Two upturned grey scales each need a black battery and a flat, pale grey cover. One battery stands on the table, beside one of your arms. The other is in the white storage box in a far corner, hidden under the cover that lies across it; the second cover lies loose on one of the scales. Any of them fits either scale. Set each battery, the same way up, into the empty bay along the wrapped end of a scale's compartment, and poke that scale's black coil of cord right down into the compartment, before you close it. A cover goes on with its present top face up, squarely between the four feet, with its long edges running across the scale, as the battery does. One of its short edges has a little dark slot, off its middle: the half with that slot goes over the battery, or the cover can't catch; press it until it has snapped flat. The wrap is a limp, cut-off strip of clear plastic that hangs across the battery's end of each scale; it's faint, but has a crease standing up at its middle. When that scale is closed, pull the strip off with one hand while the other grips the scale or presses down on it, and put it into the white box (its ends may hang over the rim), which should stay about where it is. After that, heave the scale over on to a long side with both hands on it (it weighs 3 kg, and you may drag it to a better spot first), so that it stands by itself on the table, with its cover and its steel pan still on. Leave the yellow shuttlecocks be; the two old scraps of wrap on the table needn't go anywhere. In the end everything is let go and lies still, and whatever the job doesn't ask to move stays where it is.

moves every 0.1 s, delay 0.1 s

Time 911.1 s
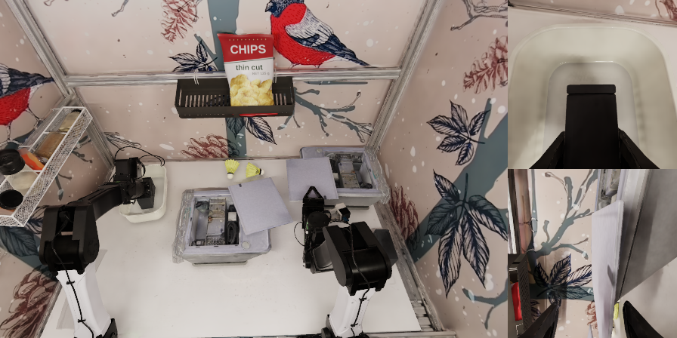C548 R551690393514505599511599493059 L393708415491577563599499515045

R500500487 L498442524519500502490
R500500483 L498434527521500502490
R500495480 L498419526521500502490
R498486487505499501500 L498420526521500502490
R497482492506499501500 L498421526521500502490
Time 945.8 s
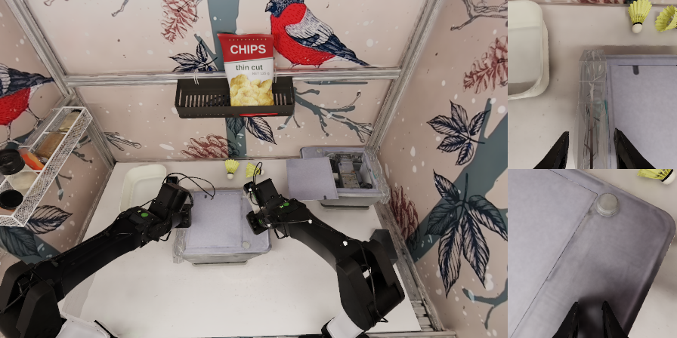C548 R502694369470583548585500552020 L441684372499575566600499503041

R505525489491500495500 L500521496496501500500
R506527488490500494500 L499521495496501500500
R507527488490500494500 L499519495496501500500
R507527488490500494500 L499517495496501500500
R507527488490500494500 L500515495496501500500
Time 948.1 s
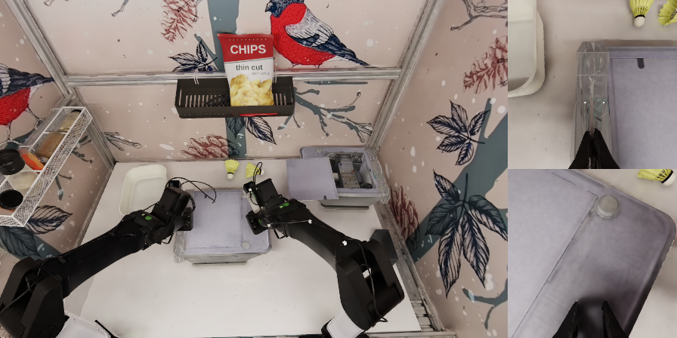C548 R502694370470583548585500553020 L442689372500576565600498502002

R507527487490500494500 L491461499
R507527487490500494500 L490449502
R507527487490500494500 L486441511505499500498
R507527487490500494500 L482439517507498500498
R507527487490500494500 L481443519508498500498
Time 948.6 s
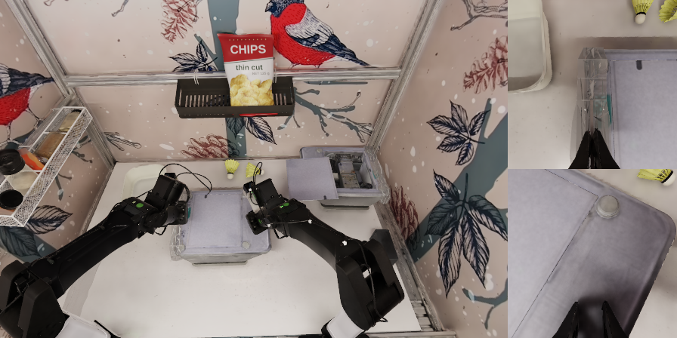C548 R502694370470583548585500553020 L439680372500581559600499502002

R507527487490500494500 L479445523509497500498
R507527487490500494500 L478451525508498500498
R507527487490500494500 L476453527507498500498
R507527487490500494500 L482460522507499500498
R507527487490500494500 L481460523509499500498
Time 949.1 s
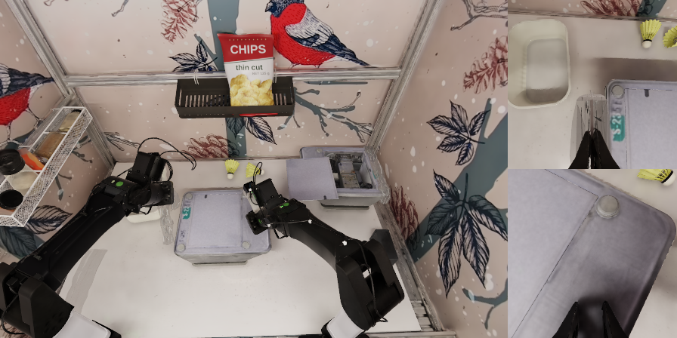C548 R502694370470583548585500553020 L428666380497579561600498508002

R507527487490500494500 L478460524509499500498
R507527487490500494500 L472456530510498500498
R507527487490500494500 L478459526511498500498
R507527487490500494500 L479463527511499501498
R507527487490500494500 L479466530510500501498
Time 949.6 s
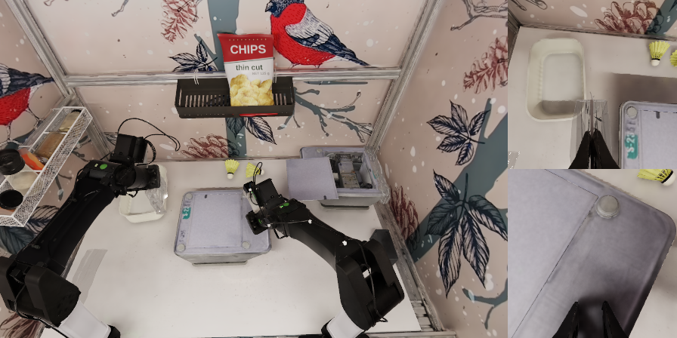C548 R502694370470583548585500553020 L420659388495579562599497511002

R507527487490500494500 L473465538511499501498
R507527487490500494500 L477467532511499501498
R507527487490500494500 L477469529512500502498
R507527487490500494500 L476469530512500502498
R507527487490499494500 L470468536513500502498
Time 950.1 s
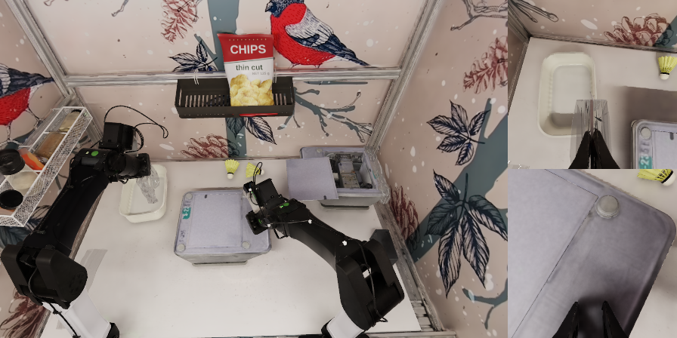C548 R502694370470583548585500553020 L410657398494578563599497513002

R507527487490500494500 L474469532513499503498
R504520491493500496500 L473472530513500503498
R502513496496500497500 L472471530513500504498
R499506500498500499500 L466468535515500504498
R498505501499500499500 L470468531515499504498
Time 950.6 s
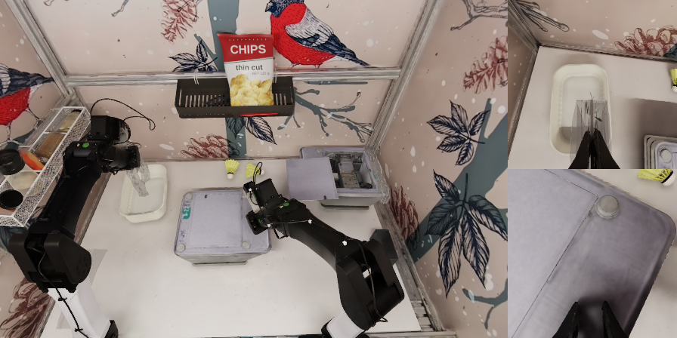C548 R502694370470583548585500553020 L398658407492577564599498515002

R503491502499500500500 L475478526514500504498
R508477503500499500500 L481486524513501504498
R512463504 L480493526513501504498
R508462504 L483494523511500503498
R507467502506493505500 L488503520509500503498
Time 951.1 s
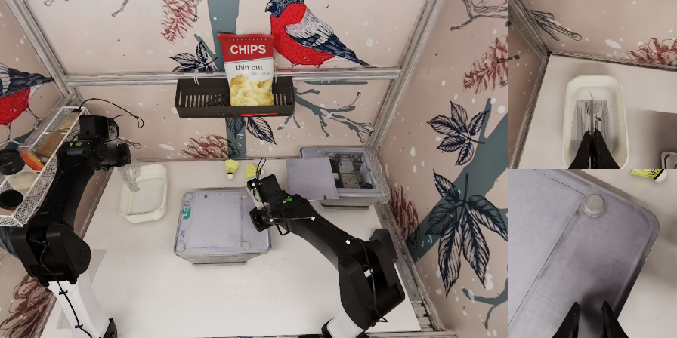C548 R506689371473584547586500551020 L389663412490576565599499516002

R510477498509488508500 L494509517509500503498
R512482498510487509500 L497510514509501503498
R509483499513485509500 L497511514509500503498
R504481501516482509500 L496505517512500503498
R503481501517483509500 L496501518513500503498
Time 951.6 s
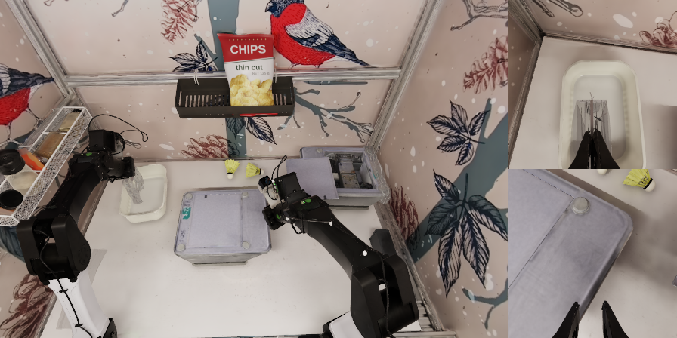C548 R513688370464580548582502557020 L389679411491580560599499516002

R504479501519483509500 L496504518512500503498
R503477500521483508500 L496506519512500503498
R502477500520483507500 L495505520511500503498
R501477498522483506500 L495512519510500503498
R501477497523483506500 L495519518508500502498
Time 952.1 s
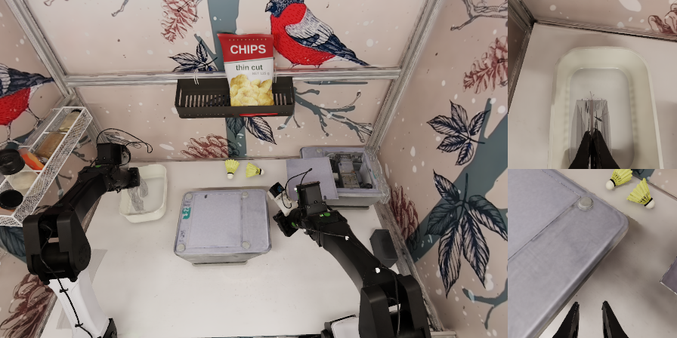C548 R519688368452570553573498569020 L389692411492580559599499516002

R501479495522484505500 L495517517508500502498
R500478496523485505500 L495519517507499502498
R498479497524485504500 L495521516507499502498
R497480497523486503500 L496522514506499502498
R497481498526485502500 L496511513506499502498
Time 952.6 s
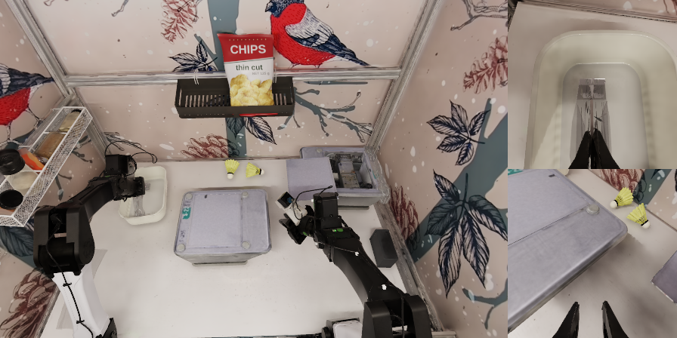C548 R524688365442557558563486576020 L389707412492581558599499515002

R497481499529484501500 L496500513506499502498
R497484499530482501500 L495487514508499503498
R494483501530480500500 L495481516510499503498
R492482503531478500500 L495480516510499503498
R489487504530477499500 L495480515509499503498
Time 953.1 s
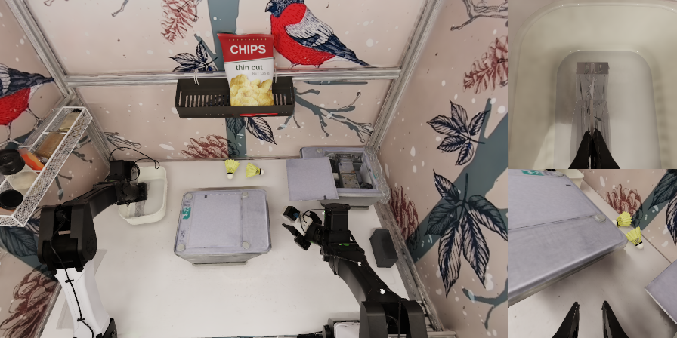C548 R525688364433543561552468579020 L389712412492583556599499515002

R488492503529477499500 L496482513508499502498
R487493503529478499500 L497484511507499502498
R487493503530478499500 L497486508505499502498
R487493502531479499500 L497488506504499501498
R487495498531479499500 L498490503
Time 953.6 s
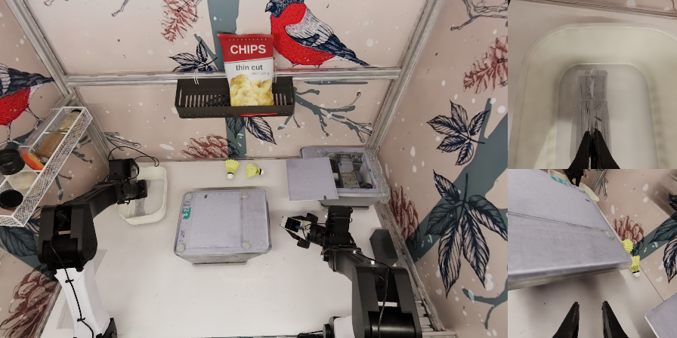C548 R523692366421529554533447578020 L388710415491579560599499515002

R488497494531480498500 L499491502
R489497490530481498500 L499492502
R491496489528483499500 L499492501
R493495489525485499500 L500493501
R494495490521488500500 L500493501
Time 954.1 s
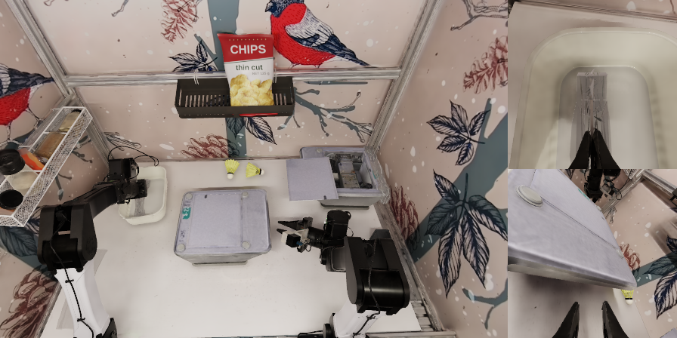C548 R519696364411517543517425564020 L388709415491578562599499516002

R495495490519489500500 L500496501
R495497490516490500500
R496498491515491500500
R497499491514491500500
R497499492511493500500 L500502499
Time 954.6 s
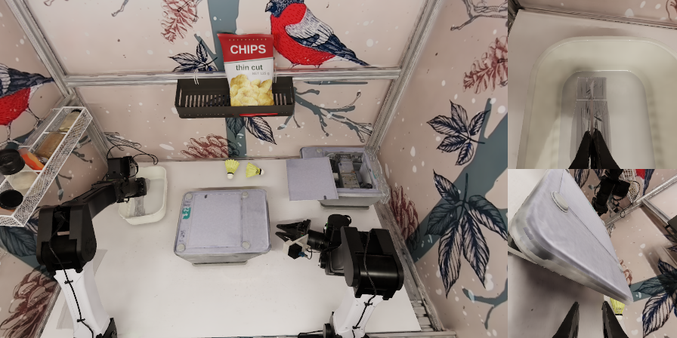C548 R518697361407510537511415552020 L388707416491577563599499516002

R498498494508495500500
R498496496505496500500
R498497498503497500500
R499498498502497500500
R499498499
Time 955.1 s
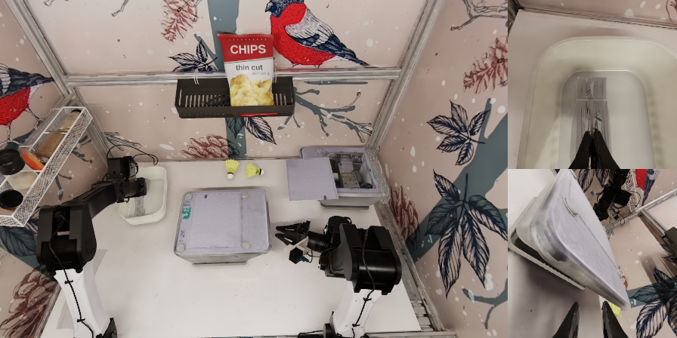C548 R518696360407509534509412547020 L388707416491577563599499516002

hold
hold
hold
hold
hold
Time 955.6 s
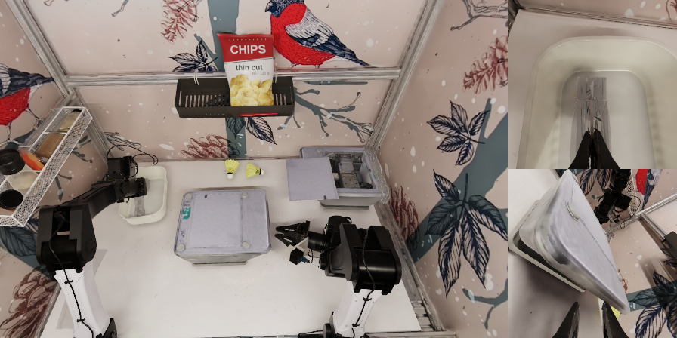C548 R517696360406508533508412546020 L388707416491578562599499516002

hold
hold
hold
hold
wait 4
R500500500500501500527 L500501500500500500540
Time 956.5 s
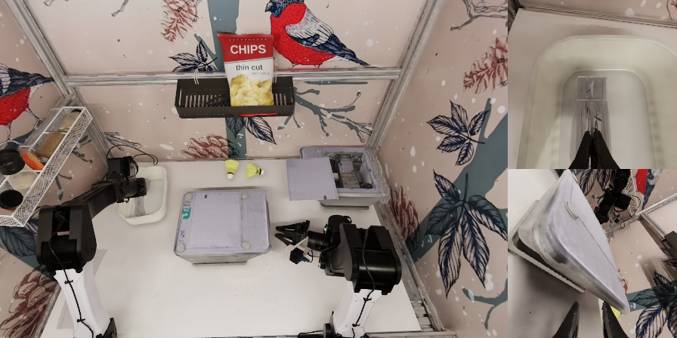C548 R517696360406508532508412547020 L388707415491578562599499516002

R500500500500501500527 L500501500500500500540
R500500500500501500514 L500501500500500500540
L500501500500501500524
L500501500500501500517
L500501500500500500505
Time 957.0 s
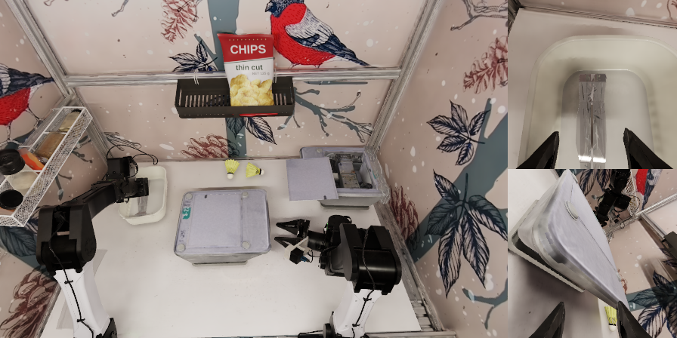C548 R517696360406508533508412546047 L388707415491578562599499516061

hold
hold
hold
L501486500
L501470500
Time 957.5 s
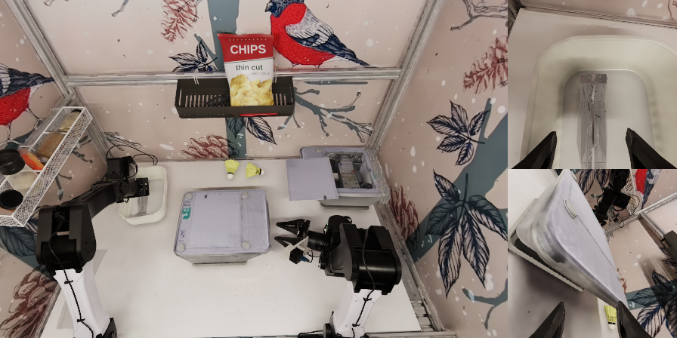C548 R518696360406508533509412546047 L387707415490578562599499516064

L501456501
L501458500
L502457494
L504461487
L505461484496501500500
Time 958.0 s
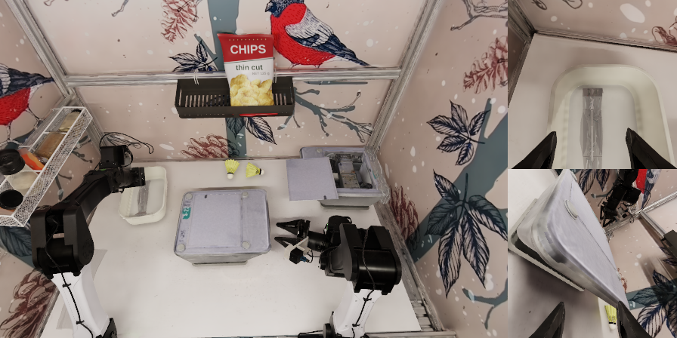C548 R518696360406508533509412547047 L387693417490576564599499516064

L505467487497501500500
L510472486500507500500
L515479483501514500500
L521487481504521501500
L524494480505525501500
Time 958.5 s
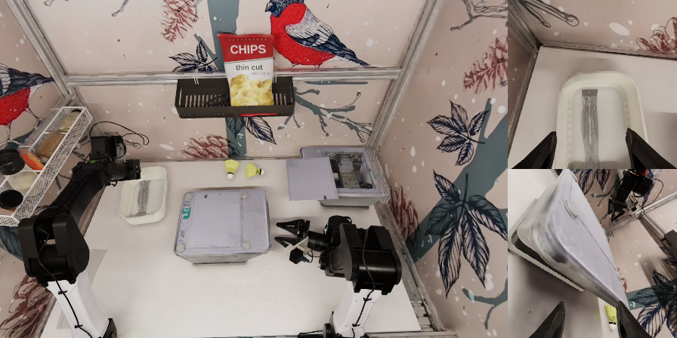C548 R518696360406508533509412547047 L389680414494574567599499510064

L525500481508527502500
L526498485511528502500
L527496485514528503500
L528491485516528503500
L529489483518528504500
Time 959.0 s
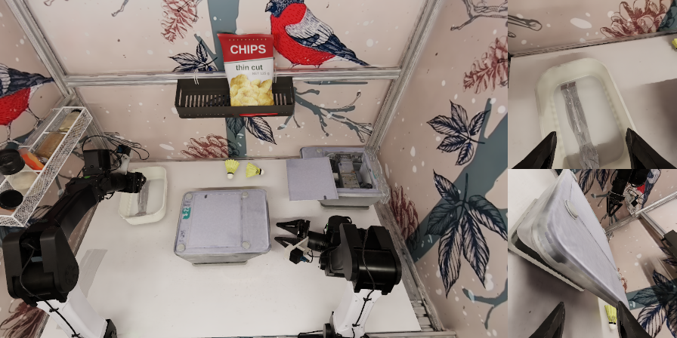C548 R518696360406508533509412547047 L398681404516569571598501478064

L529489482519528505500
L528490479520528505500
L528491478520527505500
L528492475520527506500
L528491473521526506500
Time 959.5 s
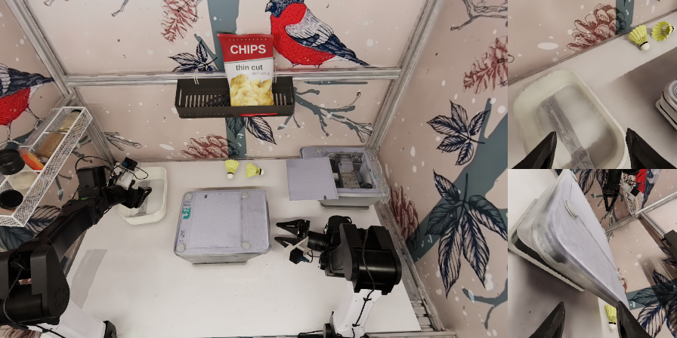C548 R518696360406508533509412547047 L406680395533557575588510454064

L528492471521526506500
L528493469522525506500
L527496468522525506500
L527498467522525507500
L525501471523524507500
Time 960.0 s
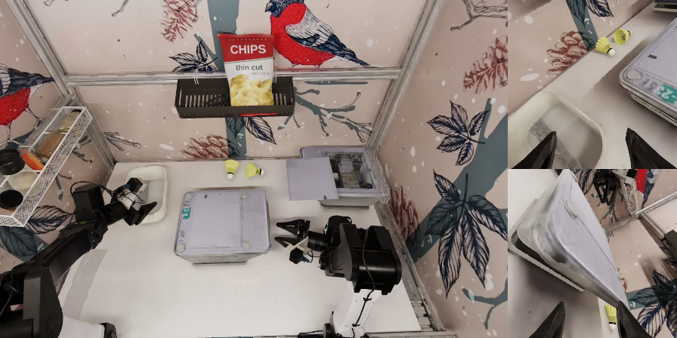C548 R518696360406508533509412547047 L415680381552542574569530435064

L524504473524524507500
L522509477524524507500
L520510480524523507500
L519513484525523507500
L518519485524522507500
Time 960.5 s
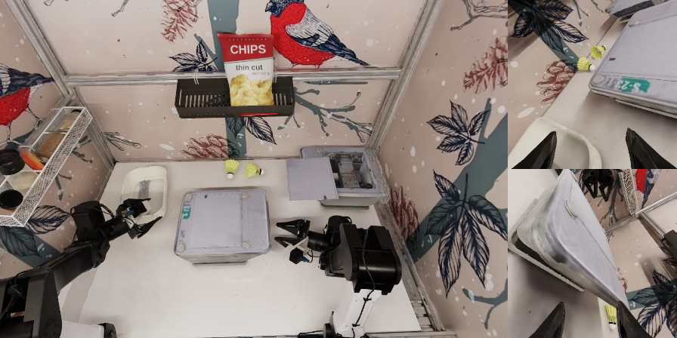C548 R518696360406508533509412547047 L421684373567527568549553431064

L518522481524522507500
L517520477525521507500
L516516474525520506500
L515513474523518506500
L513509476520516505500
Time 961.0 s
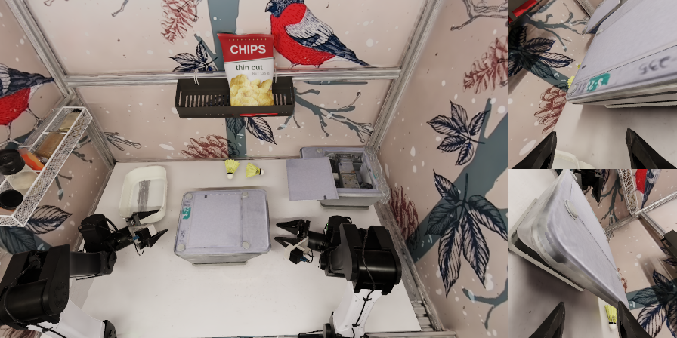C548 R518696360406508533509412547047 L425693368579518559531571437064

L511507477517514504500
L509507479513511503500
L508509480509509502500
L508509482506508501500
L507510483505508501500
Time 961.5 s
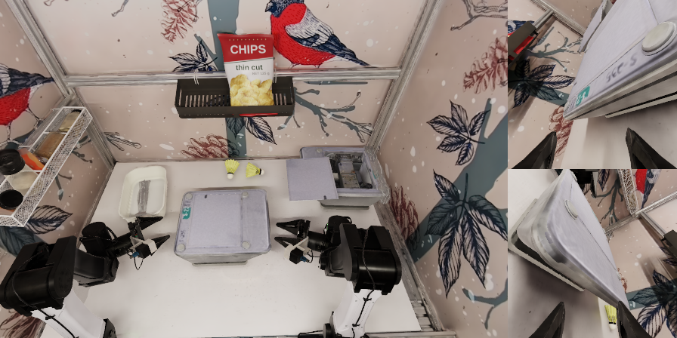C548 R518696360406508533509412547047 L428694362585511551519585451064

L506512483504507501500
L506512483503507500500
L505512485501505500500
L504510487499504499500
L503508489498503499500
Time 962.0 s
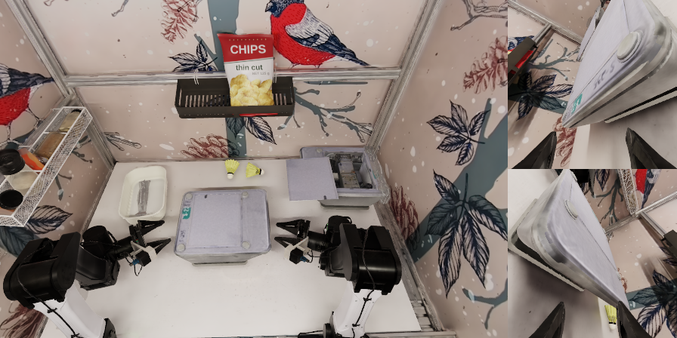C548 R518696360406508533509412547047 L429695360587509548516588456064

L503509491497503499500
L503510491496502499500
L503510491495502499500
L502509493495502499500
L501506496496502499500
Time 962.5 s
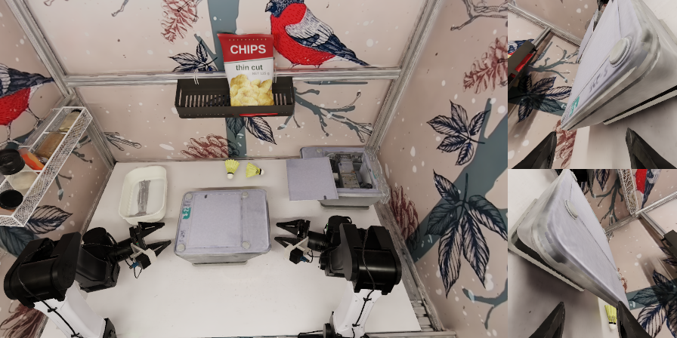C548 R518696360406508533509412547047 L429696358588509546515588456064

L501504498497501499500
L500503499
hold
hold
hold
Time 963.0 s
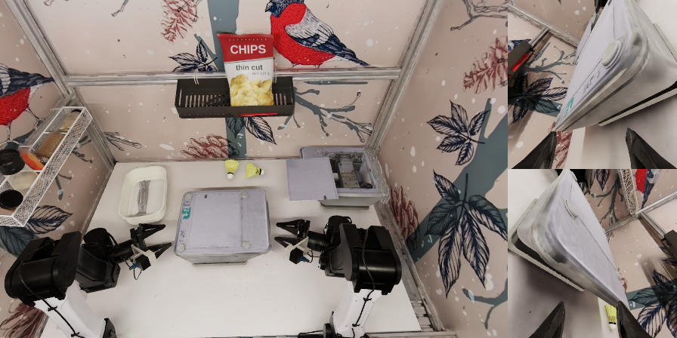C548 R517696360406508533509412547047 L430697357589509545515587454064

hold
R491501500500496500500 L509500500500503500500
R482501500500493500500 L518500501500507500500
R477501500500491500500 L524501501500509500500
R475501501501490500500 L526499503501510500500
R478501502501491500500 L523499504501509500500
R480502502501492500500 L520499505501508500500
R485502502501494500500 L514499504501506500500
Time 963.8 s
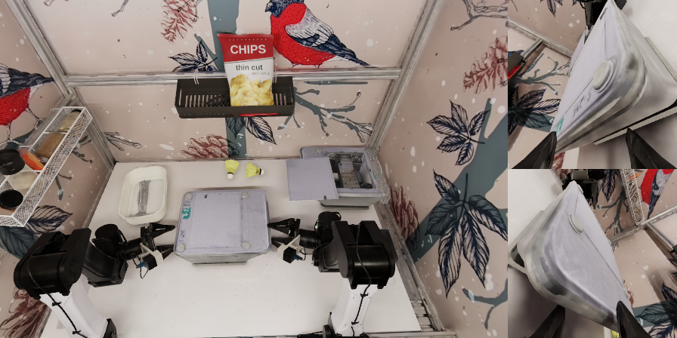C548 R510696360403508524504412548047 L437698357593509535510587451064

R488502499501494500500 L512500501501505500500
R490502497501494500500 L511500497501505500500
R490502496502494500500 L511500496502506499500
R489502495502493501500 L512499496502507499500
R490501496502494501500 L511498496503506499500
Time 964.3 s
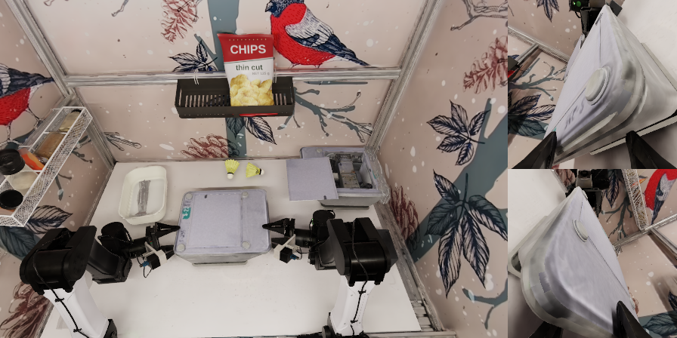C548 R506698359402509518501413549047 L440700357595509531508586450064

R490499495503494501500 L512496495503507499500
R489498493503493501500 L514495493504509499500
R488498492503492501500 L516495491503509499500
R488498492503492501500 L515495491503509499500
R488498492503492501500 L515495491503509499500
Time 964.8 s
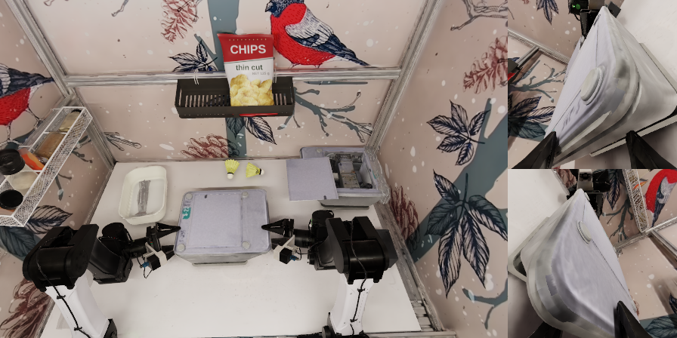C548 R506698359402508518501412547047 L440700357595509530508587451064

R488498492502493501500 L515495491503509499500
R488498493502493502500 L515495491503509499500
R489498493502493502500 L515495491503509499500
R489498493501493501500 L515495492503509499500
R489497493500493501500 L515495492502509499500
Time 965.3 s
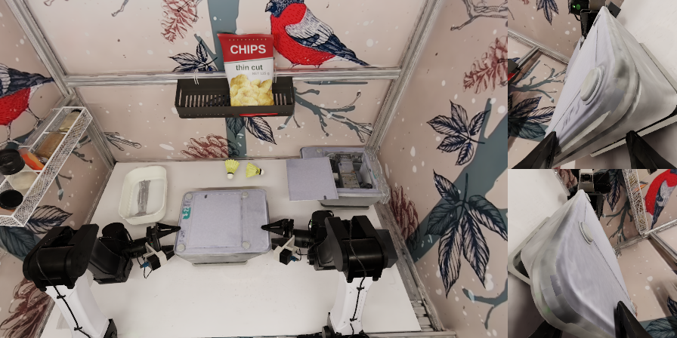C548 R506698359402508517501411545047 L440700357595509530508587451064

R489497493500493501500 L515495492502509499500
R489497493500494501500 L515495492502509499500
R489497493500494501500 L515495491502509499500
R485490488504491502500 L518489487507512499500
R481483483508489503500 L521482482511515499500
R481475485509488503500 L521474484513515499500
R481468487510488504500 L520467486514515498500
R481462490506488504500 L520462489510515497500
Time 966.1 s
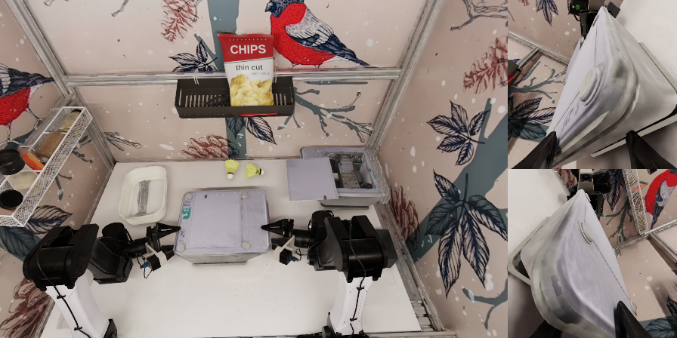C548 R506698359402508518501411545048 L440700357595509530507588452064

R481457493503488504500 L520456492506515496500
R480449498498487505500 L520449497501515495500
R480444501495487506500 L520444500498515494500
R479443502494486506500 L521442502496515494500
R479443502493486506500 L522442502494515494500
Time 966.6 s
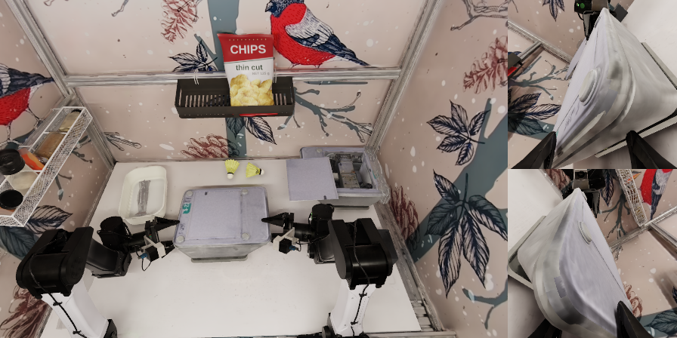C548 R506693363402508519504418557048 L440695360595508531511582443065

R478441504492486506500 L522442504492515493500
R477439506490486507500 L523440506491515493500
R477440509488487507500 L523441509490515492500
R477441510487488507500 L523441511489514493500
R477444512486488507500 L524445512488514492500
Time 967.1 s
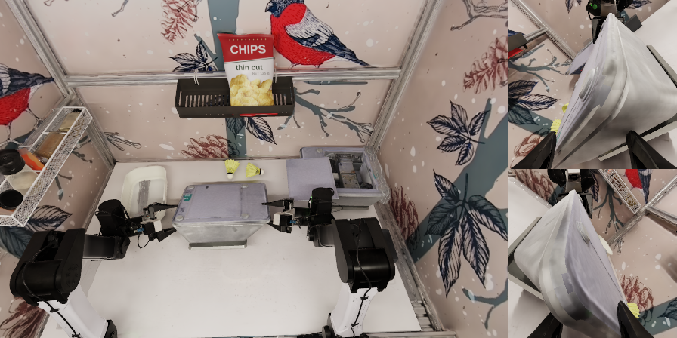C548 R506683374402508520510437577048 L439684371595508530518563425065

R476447513486487507500 L524449512486513492500
R476453516484487507500 L525456514484513492500
R476457516483488507500 L525464516481512492500
R476463510486488506500 L526473513482511493500
R476467505488488506500 L526479507484511494500
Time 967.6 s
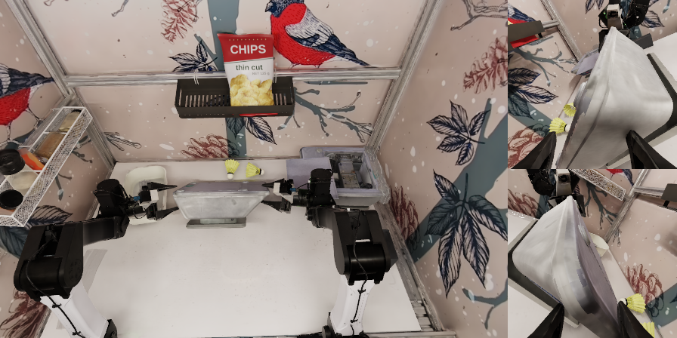C548 R506678386402508521516459590048 L438676382596506529523544413065

R476470502490488506500 L526483504486510495500
R476472502489488505500 L526486505487510495500
R476476502489488505500 L526489507487509495500
R476478502488488505500 L525491508486508496500
R475481502487488505500 L525494507485508496500
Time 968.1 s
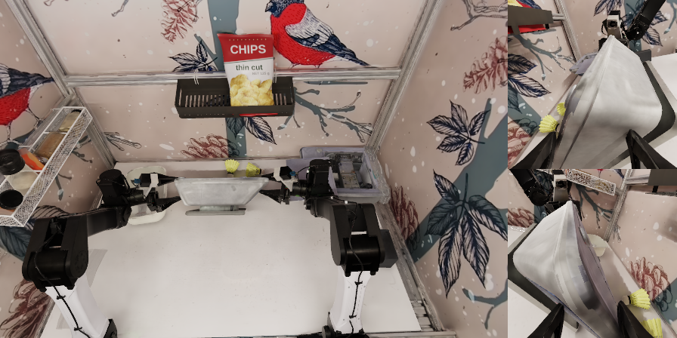C548 R506676394402507520518476596049 L439673389596505526524524406065

R475483502485489505500 L525497507484508496500
R474485505482489505500 L525499511481508495500
R474487509479489505500 L526501514478509494500
R473488512477489506500 L526503516475509494500
R472490512476488506500 L527505515474510494500
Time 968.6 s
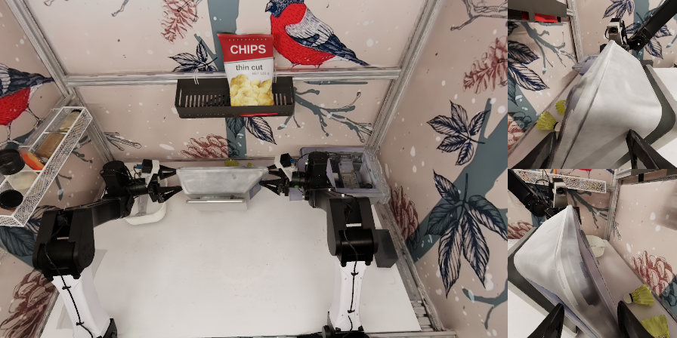C548 R506676402402506519518492598049 L439672397597505525525508404065

R472490510477489505500 L527506512475510494500
R472491508478489505500 L527506509476510494500
R471491504480489504500 L528506505478511495500
R471490502482489504500 L529506502479511495500
R471490499485488504500 L530506498481512496500
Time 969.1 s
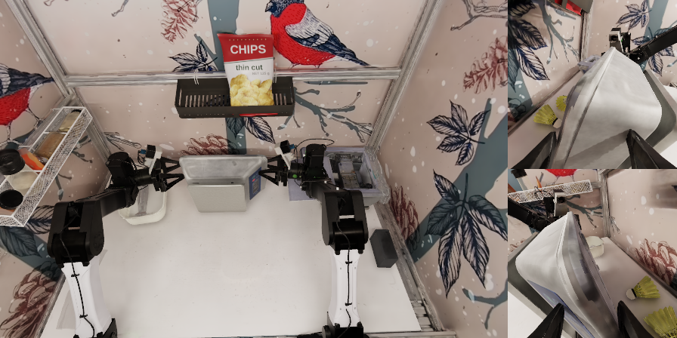C548 R506678412402505518518518597049 L438674409596504526527485405065

R471489497489488504500 L531505496484513496500
R471491498491490503500 L530505496486512496500
R471495501491493502500 L530509499486509497500
R478501507491499501500 L522514504486503498500
R484506511491503500500 L516518508487498499500
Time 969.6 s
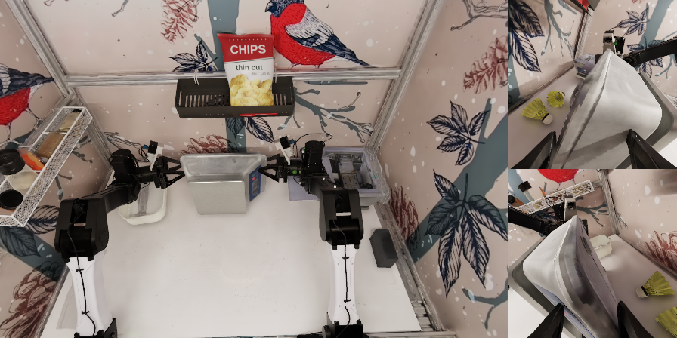C548 R505678414401503510511531594048 L438676411598503520520469407065

R486508511491505500500 L514519510489497499500
R492507513492506499500 L508517509491496500500
R497507514492508499500 L504513509495495500500
R501507514493509499500 L501506508499494501500
R504507515493509499500 L498503508501494501500
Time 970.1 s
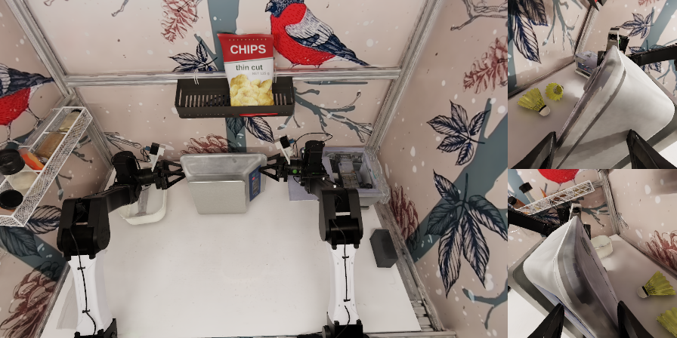C548 R505678414401503510510532594049 L438680412598504522521460411065

R506507516493510499500 L496503509501493501500
R509507517494511499500 L494501508502494501500
R510507517494511499500 L494499507503494501500
R512507517494512499500 L492498507504494502500
R512506516496511499500 L492497507504494502500
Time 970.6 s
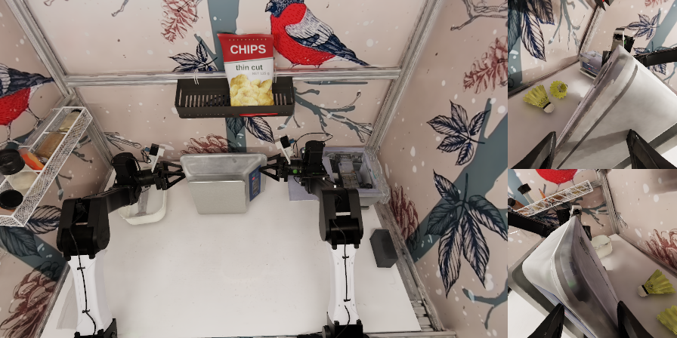C548 R506679415401503512512534593048 L437682413597505525525458413065

R509504513498509499500 L495495506504495501500
R504501509500506499500 L497494505505497501500
R502500507500504499500 L499493504505497501500
R501499506500504499500 L499493504505498501500
R502499506501504499500 L500492504505498501500
